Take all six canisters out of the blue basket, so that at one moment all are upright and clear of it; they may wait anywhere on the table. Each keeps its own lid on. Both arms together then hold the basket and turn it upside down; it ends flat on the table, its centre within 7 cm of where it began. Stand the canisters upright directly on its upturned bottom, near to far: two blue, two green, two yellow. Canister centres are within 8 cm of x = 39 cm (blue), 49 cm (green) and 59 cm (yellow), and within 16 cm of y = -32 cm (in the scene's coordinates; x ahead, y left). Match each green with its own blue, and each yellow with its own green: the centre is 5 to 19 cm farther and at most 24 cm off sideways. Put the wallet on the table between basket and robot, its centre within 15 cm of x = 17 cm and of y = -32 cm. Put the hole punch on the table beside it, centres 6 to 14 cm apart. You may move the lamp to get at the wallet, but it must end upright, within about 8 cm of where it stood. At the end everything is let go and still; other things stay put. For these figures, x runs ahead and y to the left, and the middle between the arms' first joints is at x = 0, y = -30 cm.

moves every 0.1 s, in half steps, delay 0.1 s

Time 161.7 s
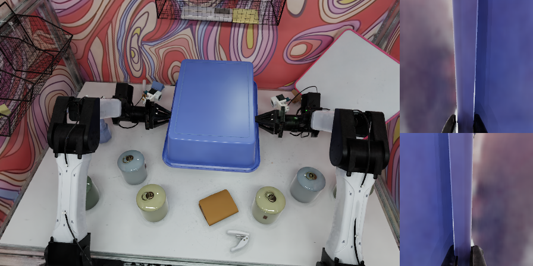C550 R547667401403515521517598508013 L478668406599512501513401490013

R498554498475506484490 L503550514476490528490
R502538500486504475516 L499536516490492535517
R508534499496504466516 L495530518501492540516
R510532495500502470524 L491532515505494540524
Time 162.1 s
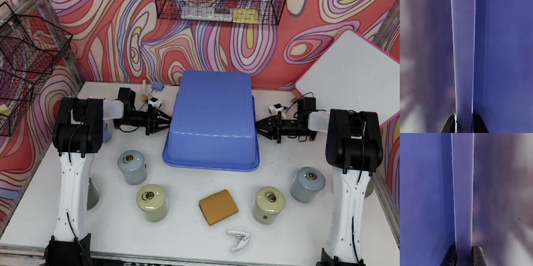C550 R547674401405522521521597491014 L477674406598518502518402506014

R509524485499498482511 L488524507504496528510
R509508485502498494506 L488514505505498518505
R509496487 L488504507505498510500
R515490491504512502500 L485494509506484506500
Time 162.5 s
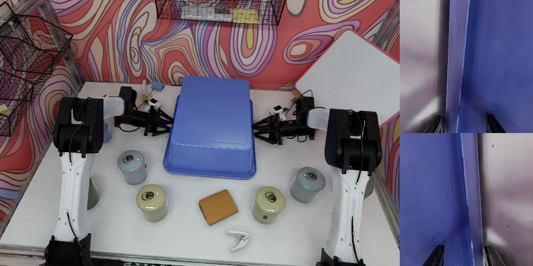C550 R549680401411539522537592487037 L476680407594535504535406507038

R519490491504528500500 L479494512505468508500
R525488490502540498500 L475492512503456510500
R532484500502546498500 L468490524501448514500
R535478508502548496500 L464480535501444514500
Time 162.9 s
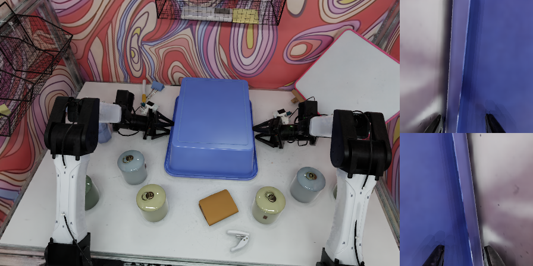C550 R550680399415541533537591482038 L475680404592536514535407510038

R537470509502550494500 L461472539501442516500
R537452509499548490500 L461456539501442520500
R533436510499546488500 L463438539502444522500
R525440508503532492500 L473440536505458516500
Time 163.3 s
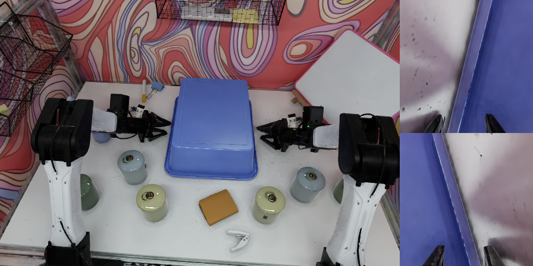C550 R556678399428547551535588468038 L470679405583545533538411525038

R512456501506516496500 L482448531511472509500
R504482494504504500500 L490470523508484505500
R499498486 L493484513506490504500
R497496484 L495484510506492504500
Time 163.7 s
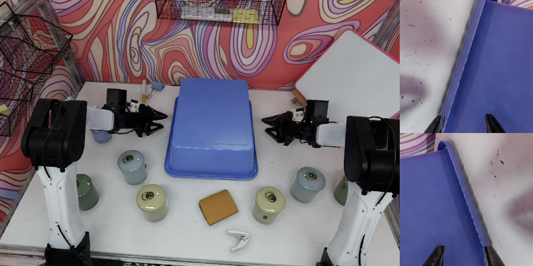C550 R558672402437550560535587465038 L468674408576548543539413529038

R495496484504494502500 L497482508508494503500
R495490486504494504500 L497480508508496503500
R496484494506494502500 L499478508508498501500
R496480498508496501500 L501480508508500499500
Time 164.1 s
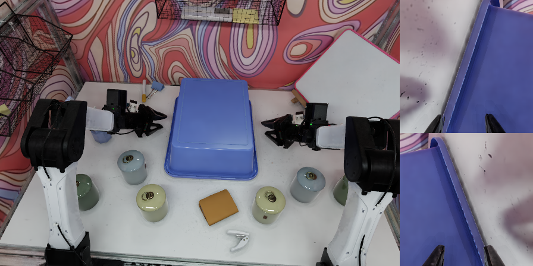C550 R558674400437551559535586463038 L467674409574550545540413530038

R496484500508496501500 L500488504
R498492500 L500496502
hold
hold
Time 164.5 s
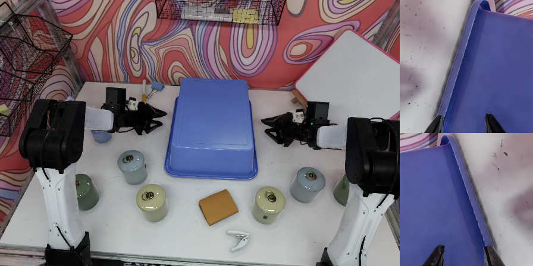C550 R557671400435548559534588467038 L467672410574548547540412527038

R500506498
R500506498
R502506498
hold
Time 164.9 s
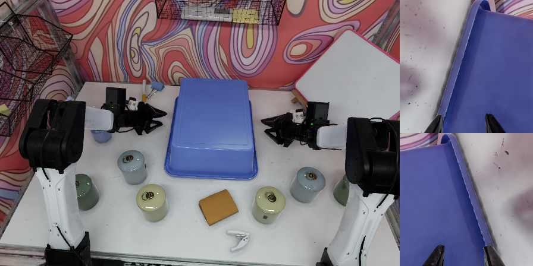C550 R557671400435548559535588467038 L467672410574548547540412527038

hold
R497460482502498494500 L503458480502504504500
R494418466503496490500 L505418462507506510500
R488400451507494483500 L512400447511508513500
R484402447511494479500 L518406439513510517500
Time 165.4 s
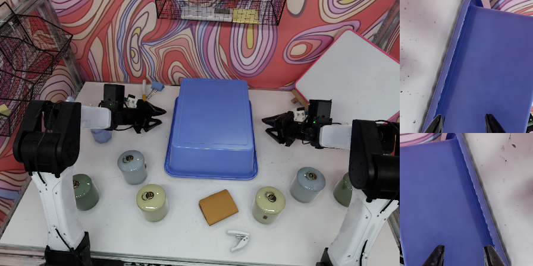C550 R557664397435548559537588470038 L467665407574548547541412525038

R477440437506492475500 L521446430510510521500
R475472432498492474500 L519482426504510526500
R477484427498492470540 L516496423502510528540
R479480427502492470540 L515490425506510528540
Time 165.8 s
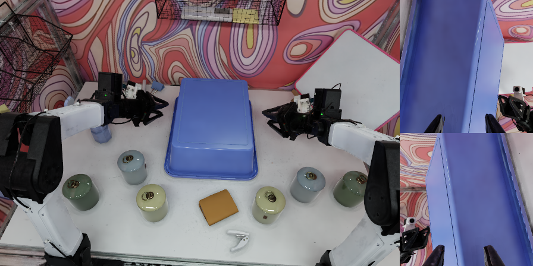C550 R553649389436548560547586481047 L472649398574548547549413512048

R480478423508492467537 L512486421510510529536
R482482421508492465517 L510486421512510529517
R486488419509492463509 L508492419514510531509
R490494419509490463500 L504498417514512533500
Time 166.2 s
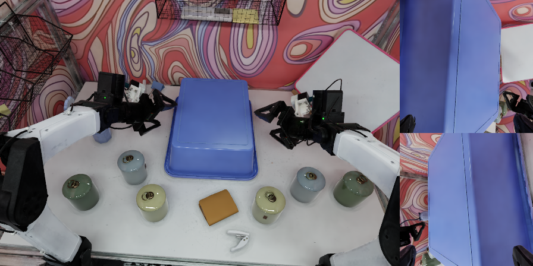C550 R547642376439552559560580491093 L476642385572552546558419501093

R494502416509490461500 L500506416514512533500
R498506416509490459500 L498510416517512535500
R500512414511488457500 L494516416517514535500
R504516414513488457500 L490518417519514537500
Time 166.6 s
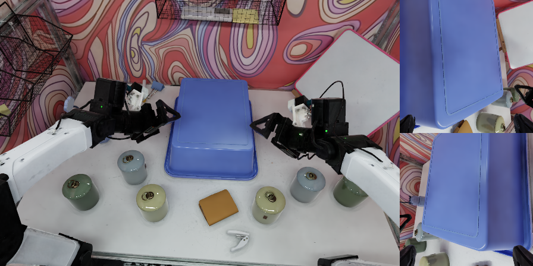C550 R544638365442556560571571503093 L478638373569555546566426489093

R510522413513488455500 L484522417519514537500
R514526413515488455500 L482526415521514539500
R522532414515486453500 L476530418521516539500
R526538416514486451500 L472534420523516540500
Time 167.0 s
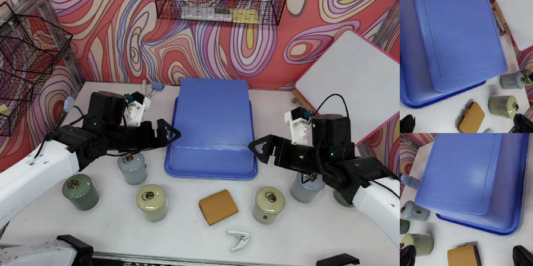C550 R542637350446559561581556518093 L478636358566558547574438473093

R530544422516486451500 L466542422523516542500
R533548423516486449500 L464546422525518542500
R539552429516486449500 L459552427525518544500
R542552437518486449500 L455554433527518544500
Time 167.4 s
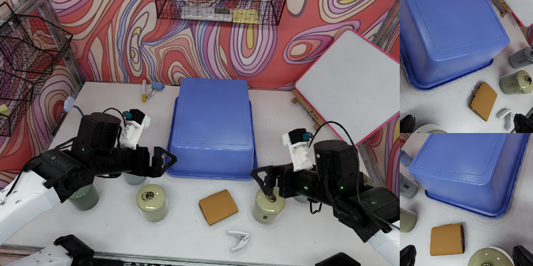C550 R544641334452561563588532536093 L475638342563560549577457454093

R537542461511492461500 L465548458519512537500
R536544469509494461500 L463548467517510535500
R534540473510496465500 L466546474516508533500
R532538470510494467500 L466550470514510533500
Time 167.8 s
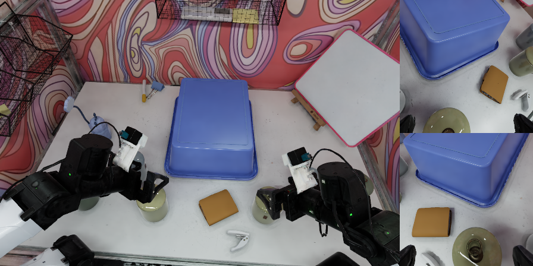C550 R547645326457562566588513546093 L471641333560561551577474442093

R529530480506498473500 L472540480512506527500
R524522492503502480500 L475534488512504523500
R520516499499504486500 L477536490510504521500
R516512499497506490500 L477538490508504522500
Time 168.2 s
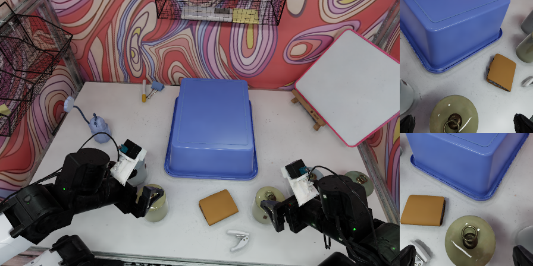C550 R550648323460562567586502550093 L468644329558562553575485436093

R512508499498506494500 L479530491507504520500
R512506501498506494500 L481528493507504520500
R510506501498506496500 L481530491507504518500
R508506501498506496500 L481530491507502518500
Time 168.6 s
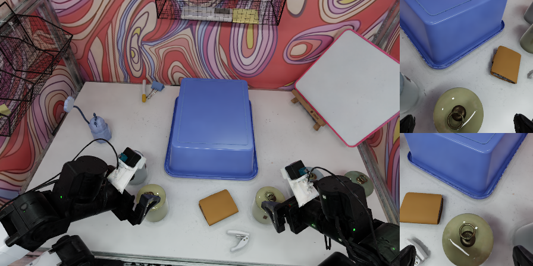C550 R550649323461563567587500550093 L466646327556562554573492433093

R506504502 L483528493505500516500
R504502500 L486522499501498514500
L486520505499496512500
L488518505499496510500
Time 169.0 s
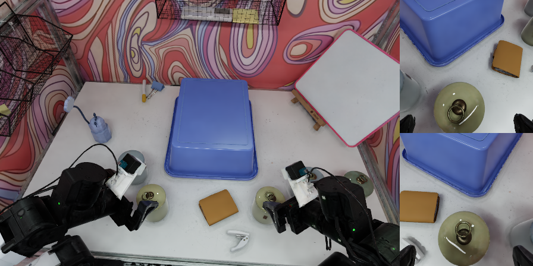C550 R551650323464564568587498549093 L465648325556562555572497431093

L490516505499498510500
L490516505499496508500
L492514505499498508500
L494512504498498506500
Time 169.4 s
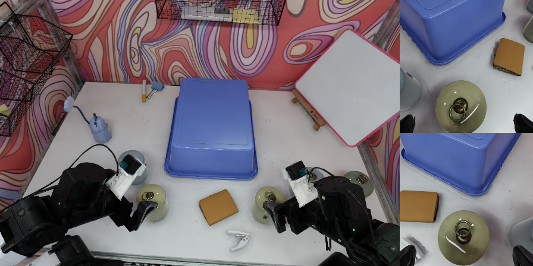C550 R552650323464564567588499548093 L465649325554563555572498431093

L496508502
L498504502
hold
hold
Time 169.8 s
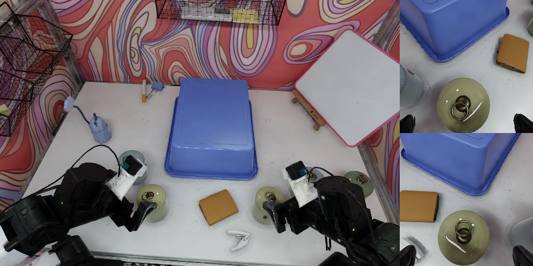C550 R552650323464565567588499548093 L464650326553565555572500431093

hold
R493518513 L509518511
R486536525 L516538521
R480556532 L522554526
R480564534 L528550528504502496500
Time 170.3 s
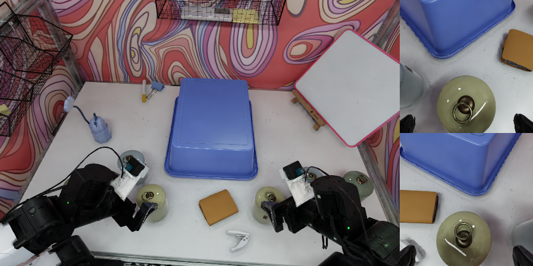C550 R551654324465566566588499548093 L464656327550568554573500432093

R482556529506498504500 L528540526507502491500
R484548527511498507500 L528534524509502487500
R487548521511498507500 L523534518511502487500
R491550517511498507500 L521534515511504487500
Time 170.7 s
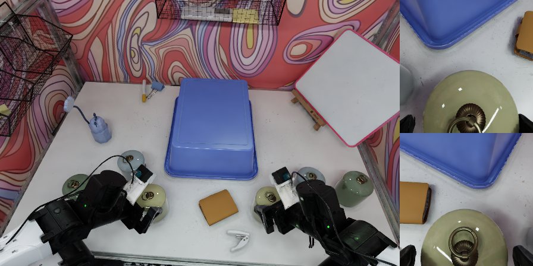C550 R549666327466568565588499548093 L465668329547570553574501433093

R493528515508498505500 L519514511509504487500
R493508513508498505500 L519492511509504487500
R491490513510496505500 L521474511509504487500
R493492509508496503500 L519476509507504489500
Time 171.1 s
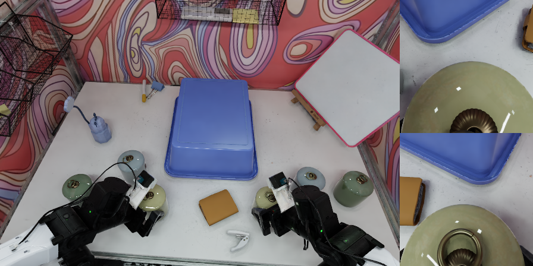C550 R549671328465567566588499547093 L466674330549569554574501433093

R496498504504496502500 L514482505505504492500
L514484503504504494500
L510488501504502494500
R500504498 L508490501
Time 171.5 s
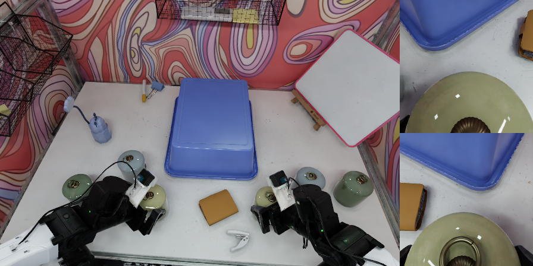C550 R548670329464565567588499548093 L467672331551566555573501432093

R500502498500500500473 L506494500502502498473
R500500500502500500473 L504496500500502498473
R500500500502500500485 L500496500500500500486
R500500500502500500487 L500496500500500500487
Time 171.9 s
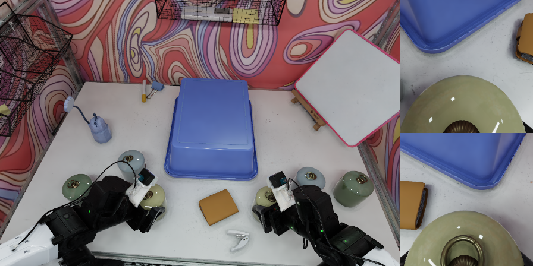C550 R548671329463565567587499549080 L468672331552565555573500432080

R500500500500502500487 L502496500500500500487
R500500500500502500487 L500496500500500500487
hold
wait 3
R502454502 L500452502
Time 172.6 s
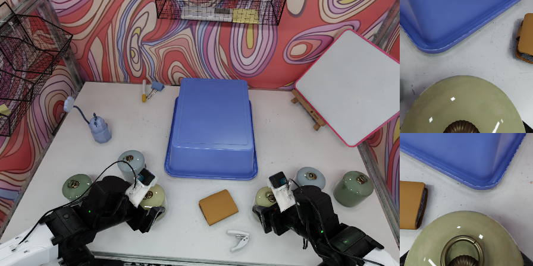C550 R548671329463565567587499549080 L468672331552565555573500432080

R502408500 L500406502
R500362502 L504366504
R495328508508500505490 L508344505506500494490
R497324508508500505490 L504350504506500496490
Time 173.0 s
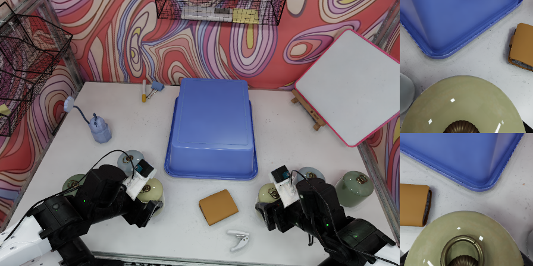C550 R548660328465567565587499549080 L467659331551567554573500432080

R500340502 L500362500
R497366516 L500372506
R494380534 L505376516498498500490
R490414557502500502490 L513404539500496500490
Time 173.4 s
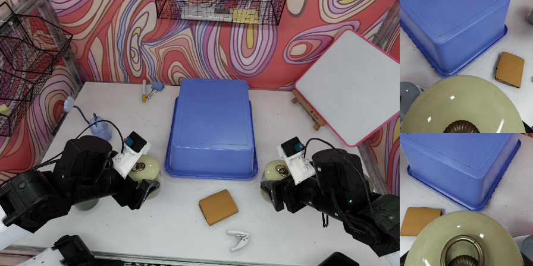C550 R547637330464566566588499548080 L468634332552566555573500431080

R485434573506498506490 L518430559502494498490
R480448580511496507490 L521462575504494498490
R472440588517492509490 L528474582508494495490
R467428599523492512490 L534470588511496491490
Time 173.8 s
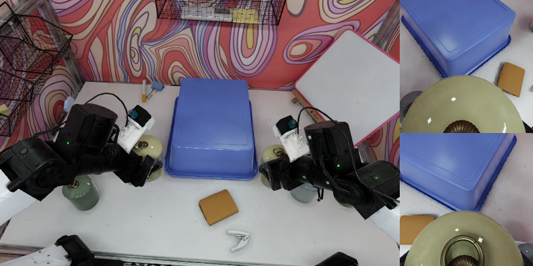C550 R547636340469573562589499545080 L470627340547570554576499435080

R465416605527492514490 L539456595519496487490
R466416607529492514490 L542442603523496484490
R466420607527492512490 L544440607525496484490
R470422606527492512490 L542444607523496484490
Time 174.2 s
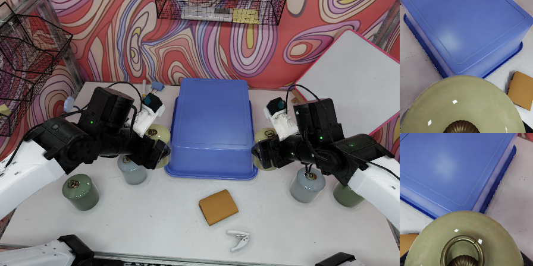C550 R544634353468572562589500546080 L473629351544572554578499437080

R470422606527492512490 L542446605523496484490
R470422608527492512490 L540446605523496484490
R470422606525492512490 L540446605523496486490
R470422606525494512490 L538444608523496486490
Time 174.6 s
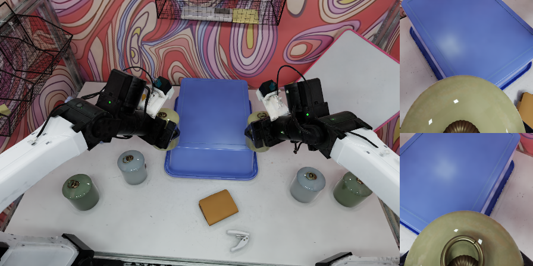C550 R541633366467571563589500546080 L478628363543571556580499440080

R472422606525494510490 L538446608523494486490
R474424606525494510490 L536448606521494486490
R474424606525494510490 L536448606521494486490
R475426604525494510490 L534448606521492488490
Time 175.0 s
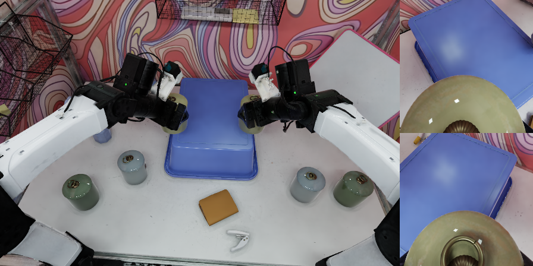C550 R537631382466569564589501546080 L483627378542569559581499442080

R475428602523494510490 L532450606521492488490
R475426602523492510490 L532450606521492488490
R477428602523492508490 L528452608519490489490
R479432600521494509490 L526454608519490489490
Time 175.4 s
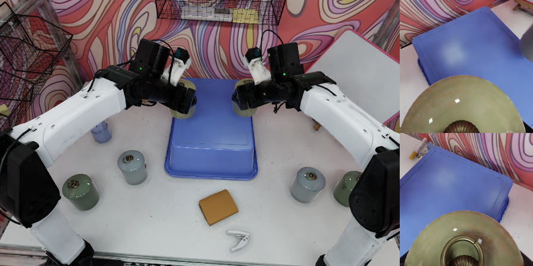C550 R534628397465566567589501546080 L489626392542568561582500443080

R479438594517494507490 L526454606519488489490
R479440592515494507490 L523458603517488489490
R480442590515494507490 L521460601515488491490
R484456583510494505490 L519464601513488491490
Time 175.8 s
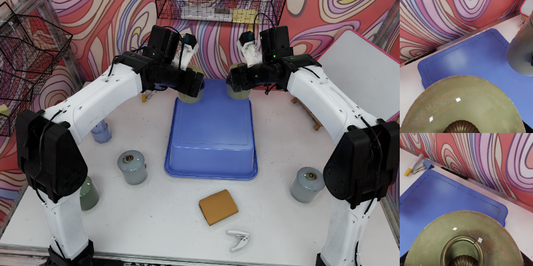C550 R530625413464563569589500546080 L494623406542564564584500446080

R488472577506494504490 L517468599512488493490
R494506551498494498490 L513484593508486495490
R498536524490494495490 L512502585504488498490
R502552502490494495490 L502532558498490500490
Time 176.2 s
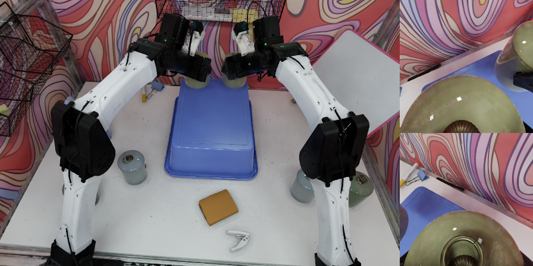C550 R528627424465564568589500546080 L499622421540562568586500449080

R502542500498494498490 L495550536492492503490
R502518504508494501490 L489544519492492503490
R501486510516494505490 L489534519498492500490
R500488506512496503490 L491522521504494498490
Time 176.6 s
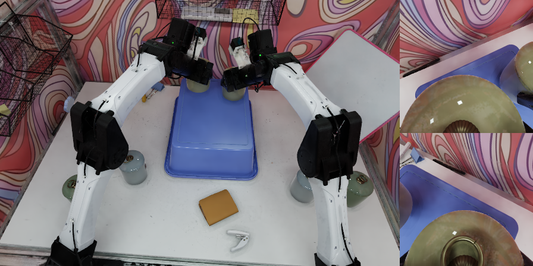C550 R528639424466570563588501547080 L500630424537567564587499450080

R502492504508496501490 L493518521508494497490
R502494502504496502490 L493510521510494497490
R504498498 L496490524514494495490
R504498496 L496482522516494493490
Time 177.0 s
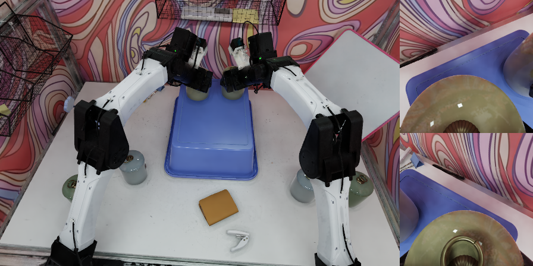C550 R528639425465566566588499547080 L499639424535571561587499451080

R504496494 L493488519512496493490
R504496494 L491492515512496495490
R506496494 L491498511508496495490
R505496492 L488500507506496498490
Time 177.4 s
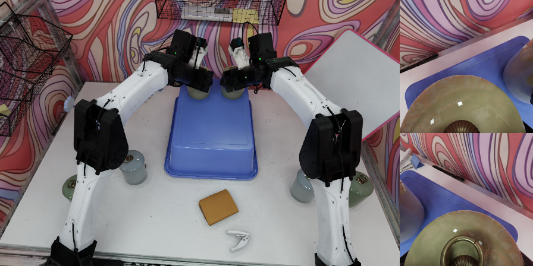C550 R528639425465565567588499547080 L500639425536568563587500451080

R505496492 L488500507504496498490
R506496494 L486500505
R504496494 L486500503
R504496494 L486500503
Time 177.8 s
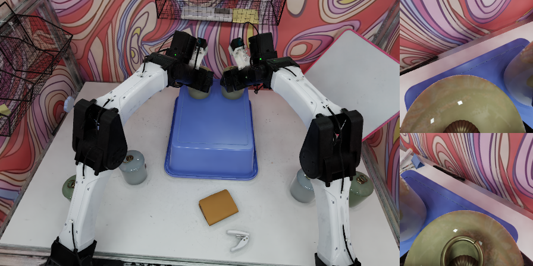C550 R528639425464565566588500548080 L500639426537567565587500451080

R504496494 L486500503
R504498494 L486500503
R504498494 L486500503
R502498496 L488498503
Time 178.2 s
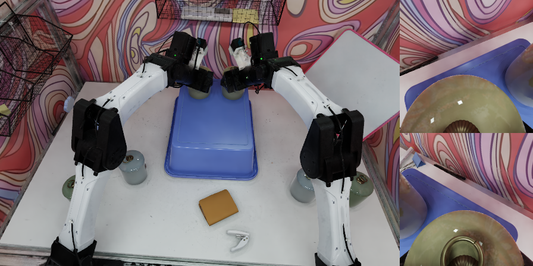C550 R528639425463566566587500549080 L500639426537566565587500451080

L488500503
L492500501
L496500498
hold
